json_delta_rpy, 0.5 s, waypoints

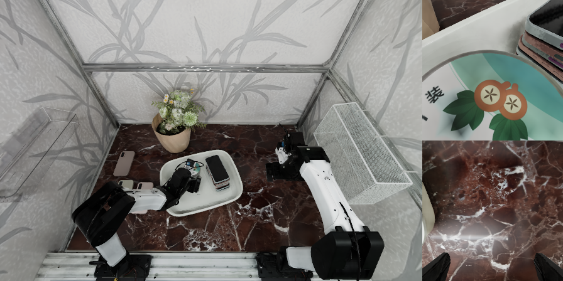R 291 -304 177, 25 -1 -97, 0 -100 1, 87. L 364 67 40, 74 -28 -61, -37 -93 -3, 76. Camera -60 -28 847, 62 0 -78, 0 -100 0

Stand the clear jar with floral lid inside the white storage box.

{"right": {"position": {"x": -0.7, "y": 0.0, "z": -0.2}, "rotation": {"roll": 0.0, "pitch": 0.2, "yaw": 0.0}, "grip": 1.00}, "left": {"position": {"x": 6.4, "y": 0.0, "z": 4.4}, "rotation": {"roll": -2.2, "pitch": -3.3, "yaw": 0.9}, "grip": 0.64}}
